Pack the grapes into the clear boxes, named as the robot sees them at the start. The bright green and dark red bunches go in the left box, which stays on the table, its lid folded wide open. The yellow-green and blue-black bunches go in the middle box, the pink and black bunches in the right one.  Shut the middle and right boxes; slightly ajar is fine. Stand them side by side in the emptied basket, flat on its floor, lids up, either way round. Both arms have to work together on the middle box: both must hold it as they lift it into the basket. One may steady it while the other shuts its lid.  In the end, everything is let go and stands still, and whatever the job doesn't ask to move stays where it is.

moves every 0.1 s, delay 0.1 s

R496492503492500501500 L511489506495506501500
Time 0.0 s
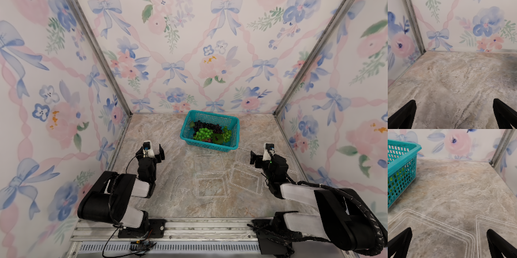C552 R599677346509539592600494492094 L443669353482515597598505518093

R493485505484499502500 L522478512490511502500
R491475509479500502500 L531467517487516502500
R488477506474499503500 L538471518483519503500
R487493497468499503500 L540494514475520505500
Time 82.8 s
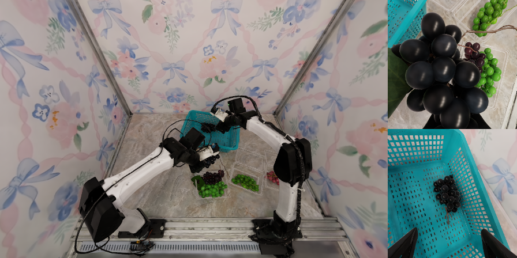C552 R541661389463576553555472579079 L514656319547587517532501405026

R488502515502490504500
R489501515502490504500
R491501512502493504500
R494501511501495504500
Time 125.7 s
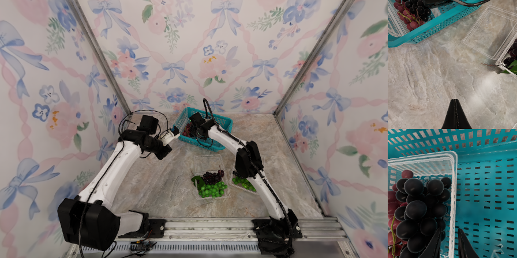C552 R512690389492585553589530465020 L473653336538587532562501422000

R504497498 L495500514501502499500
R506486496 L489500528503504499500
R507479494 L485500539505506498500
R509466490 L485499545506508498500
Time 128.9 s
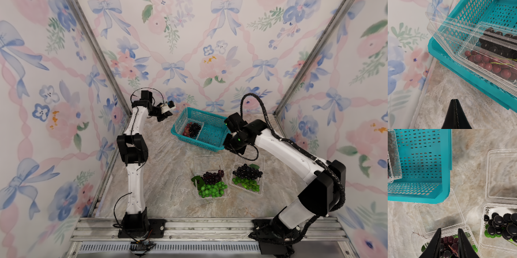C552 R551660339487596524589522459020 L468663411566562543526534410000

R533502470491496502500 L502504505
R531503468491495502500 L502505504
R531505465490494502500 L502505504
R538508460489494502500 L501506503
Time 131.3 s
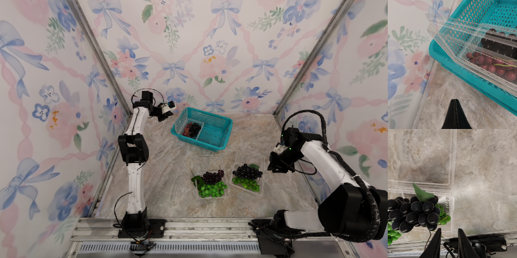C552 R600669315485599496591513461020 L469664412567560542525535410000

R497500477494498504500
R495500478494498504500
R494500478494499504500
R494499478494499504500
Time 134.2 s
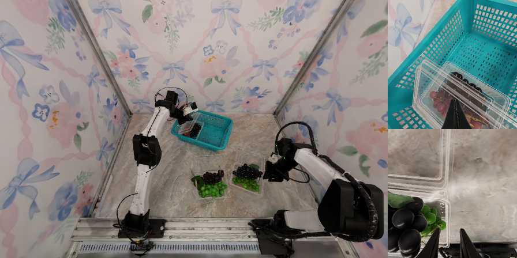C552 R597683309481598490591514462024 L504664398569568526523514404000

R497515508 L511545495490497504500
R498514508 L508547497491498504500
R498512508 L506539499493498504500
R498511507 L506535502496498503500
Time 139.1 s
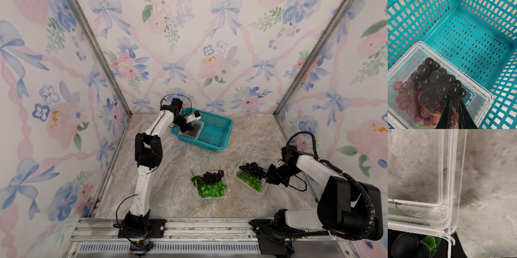C552 R602691308478598498573515433002 L503672387560578517530498405003

R504499496499509499500 L514432506517495490500
R502499494500514499500 L519447492510490492506
R500499492500518499500 L526449479507486492506
R500499491500520499500 L533442478509485491500
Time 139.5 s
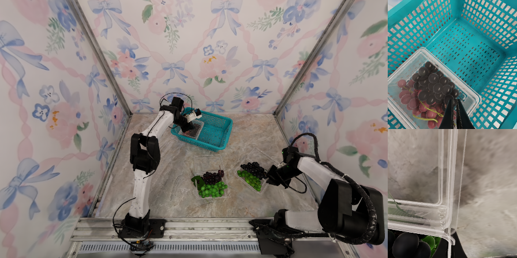C552 R602691307478598501566515426002 L506670383558578521537497407007

R498499492499521499500 L536438480510483490500
R497499494499522500500 L533440484509480489500
R496499495499521500500 L528445486508479489500
R494499495500521500500 L529448484507478489507
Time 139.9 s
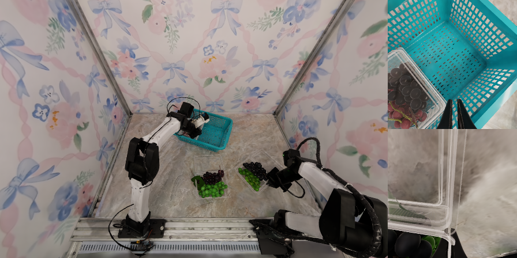C552 R601691305479598504552514416002 L515667372555580526548496412007

R492499495500521500500 L530448482506478489507
R492499496500520500500 L529447482506479488500
R493499497500521500500 L529447481506478488505
R493499498500522500500 L528448480506477487505
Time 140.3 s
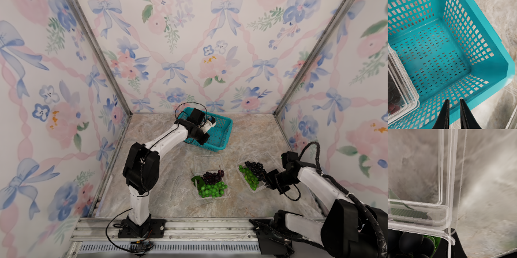C552 R598691303480598508534514407002 L524666361547582532565493424015

R493499497500521500500 L527449481505478487500
R493499497500522500500 L529451479505477487500
R493500497500523500500 L529453479504476486500
R493500498500522500500 L526455479503477487500
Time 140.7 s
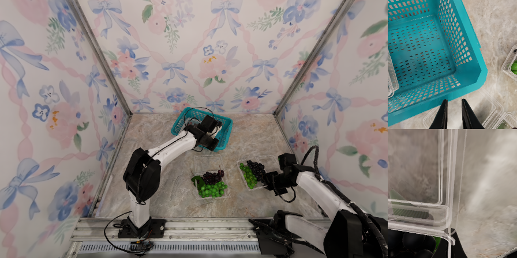C552 R595691302482598511516514402002 L533665351541583538577491437017

R497500499500516500500 L526459477503477486506
R500500500500511500500 L526462478502475485506
R502500500500506499500 L526462482503477485500
R502500500500504499500 L529468483503476484500
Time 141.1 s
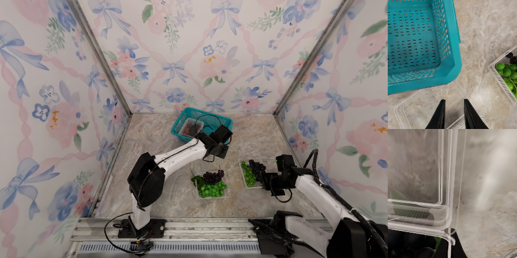C552 R594691302482598513504514401002 L541665340534584542587488453023

L532473486503475484500
L533479489503476484500
L534486489503476484500
L533488490503476484500
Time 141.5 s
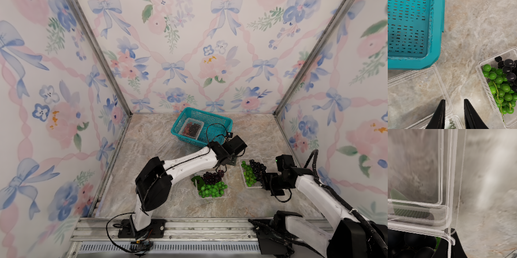C552 R594691302482598513502513401002 L549668333529583547594484470023

L532486492503477484500
L526479497504482484500
L522476499504484485500
L520475500504486486500
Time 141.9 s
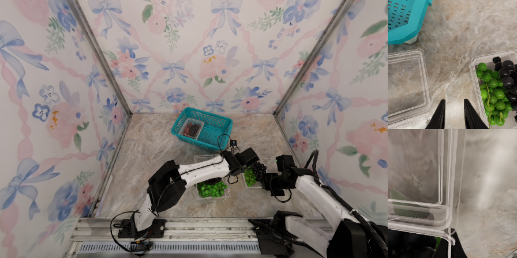C552 R594691302482598513502514401002 L556673327524583551597481486023

L522475500504487486500
L520478498504489487500
L518478497503491488500
L516476499503492488500
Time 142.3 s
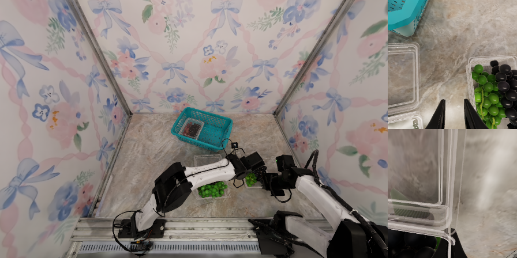C552 R594691302483598513502514401002 L559675326521582554598479495023

L516475501503492488500
L516474501504493488500
L517475500504493489500
L515476500503494489500
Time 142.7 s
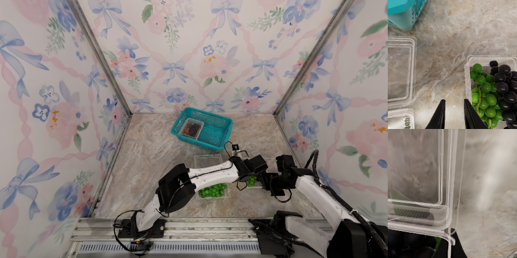C552 R594691302483598513502514401002 L561676325519581555597477500023

L513474502503495489500
L510473503503497490500
L510472504504497490500
L511471504504498490500
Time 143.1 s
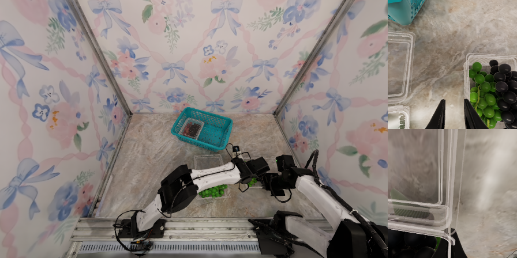C552 R594691302483598513502513401002 L562677324519581555597476502023

L511472504504498490500
L510473503503499491500
L508477502503499492500
L506480502502500494500
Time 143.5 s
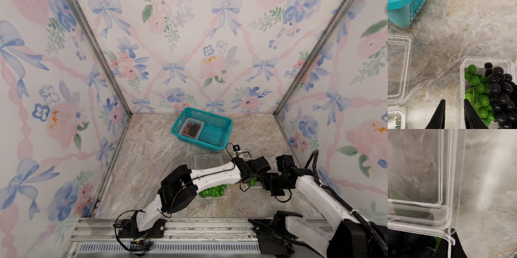C552 R594691302484598513502513401002 L564675325521580557596472503023

L503483501502500495500
L502485501501500496500
L501490500
L500498500
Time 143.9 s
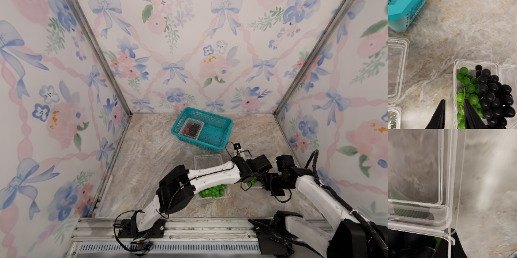C552 R594691302484598513502513401002 L565669325525578558594467503023

L499503500
L499504500
L499505500
L499504500
L499504500
L499504500
L499504500
L499504499
L499504499
L499504499
L499504500
L499504499
L500504499
L505518501
L509532505
L512543507
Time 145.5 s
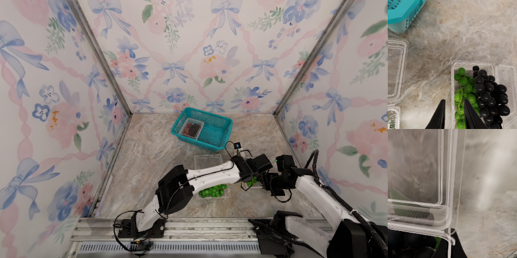C552 R594691302484598513502513401002 L566670326526577558594466503023

L511544505
L510541503
L510532503
L510528503
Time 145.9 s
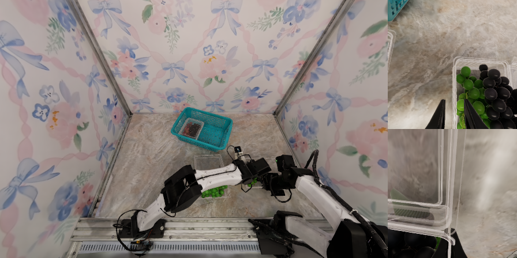C552 R594691302484598513502513401002 L569680326525578558594467503023

L508528502
L507526502
L505524501
L504522501
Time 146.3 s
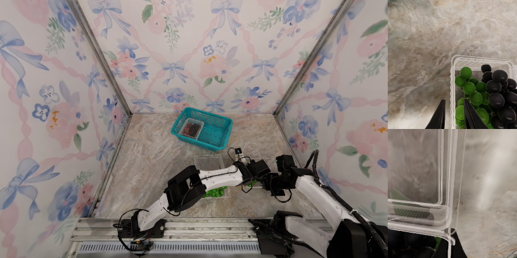C552 R594691302484598513502513401002 L571685327526577558594467503023

L504520501
L504520501
L504521501
L503519500
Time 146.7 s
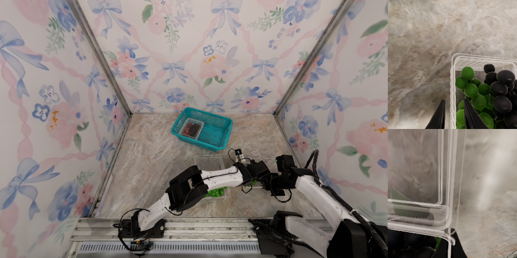C552 R594691302484598513502513401002 L572688327526577558594466503023

L503515500
L502511500
L502510501
L501510501
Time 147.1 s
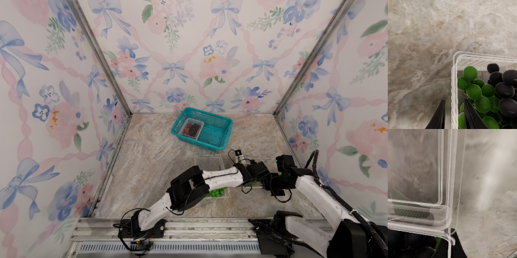C552 R594691302484598513502513401002 L572689327525577558594467503023

L501510501
L501509500
L501506500
hold
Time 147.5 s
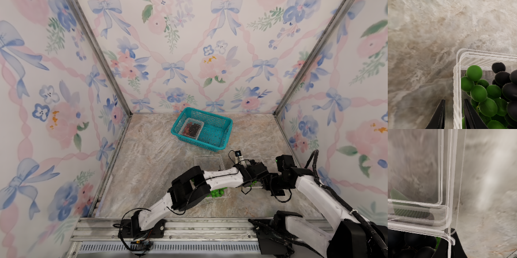C552 R594691302484598513502513401002 L572692327524578558595468503023

L502498501
L502497501
L502497500
L501498500
hold
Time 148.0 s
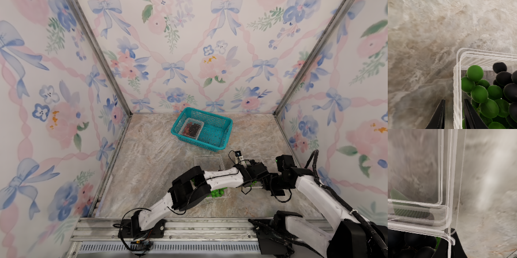C552 R594691301484598513502513401002 L572692327525578558595468503023

hold
hold
L500500500500500501477
R500501500 L500500500500500501477
L500500500500500501492
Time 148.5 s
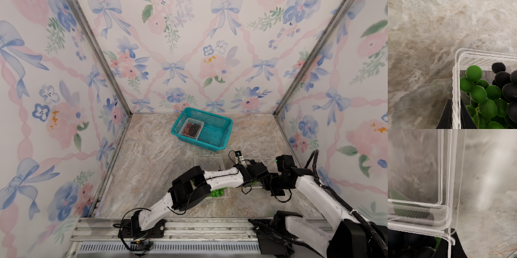C552 R594691302483598513502514401002 L572692327525578558595468503006

hold
R500488500 L499486500
R500475500 L499473500
R499457501501501500500 L498455501501498499497
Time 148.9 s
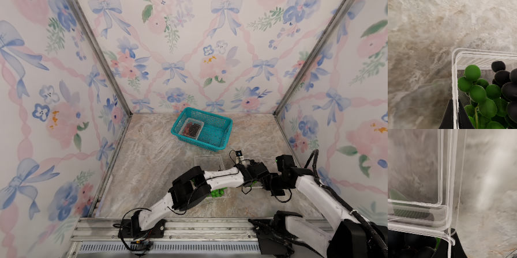C552 R594690301484598513503513401002 L572691327524579557595469502004

R498445502503501499500 L496442502502498498497
R495439501503501501500 L492433503503499499497
R491436501503501502500 L488429503503499500497
R485438507503501503500 L482431507503499500497
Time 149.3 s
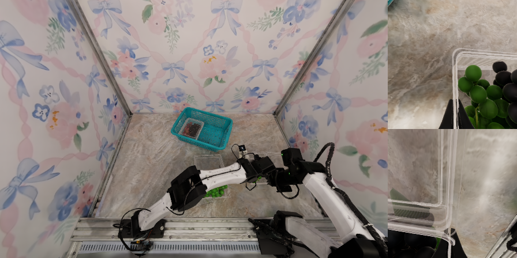C552 R596673303488598515503515401002 L574674329526576559594467502004

R479442512503501503500 L477435512503499501497
R471459520502501504500 L470452520
R467474528502501504500 L466467527
R469486527501501504500 L468480526501501501497
